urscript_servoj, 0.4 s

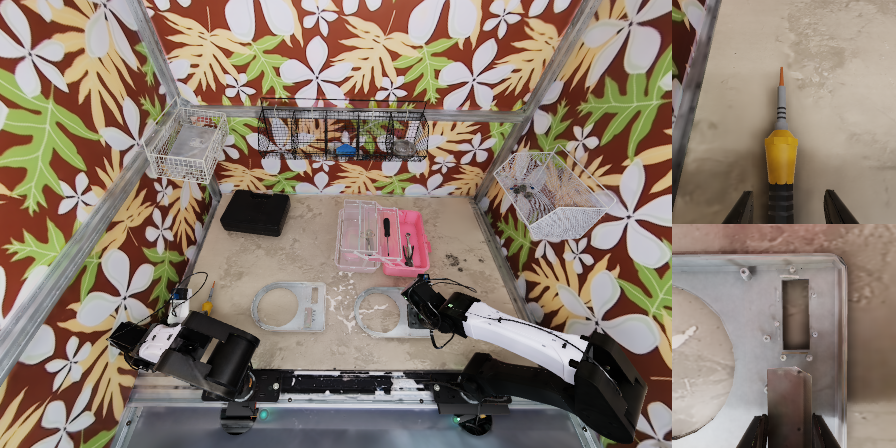R joints 44 64 32 -41 16 41, 183 -193 59, 38 -1 -93, -1 -100 1, 23. L joints 73 69 25 -27 46 64, 173 464 71, 75 -1 -66, 0 -100 1, 43. Camera -127 65 865, 63 -1 -77, 0 -100 1
servoj([0.7597, 1.1202, 0.5500, -0.7152, 0.2758, 0.7234]) # right
rq_move(194) # right
servoj([1.2752, 1.2118, 0.4409, -0.4718, 0.7992, 1.1183]) # left
rq_move(142) # left

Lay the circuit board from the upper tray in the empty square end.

servoj([0.7905, 1.1594, 0.4595, -0.5946, 0.2767, 0.7371]) # right
rq_move(255) # right
rq_move(139) # left
